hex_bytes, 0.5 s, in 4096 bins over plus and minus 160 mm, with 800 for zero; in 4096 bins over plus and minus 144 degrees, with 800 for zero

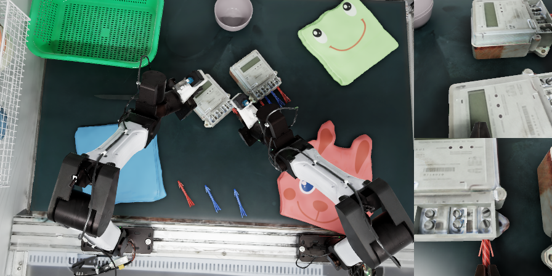R 98 909 188, -47 71 52, 75 2 66, 5. L -27 877 255, 69 57 46, 54 2 -84, 0. Camera 940, 0 99 13, 100 0 0

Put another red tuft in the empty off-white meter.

8967FE8948007FF802FFF8048048057FE7FF802FFF
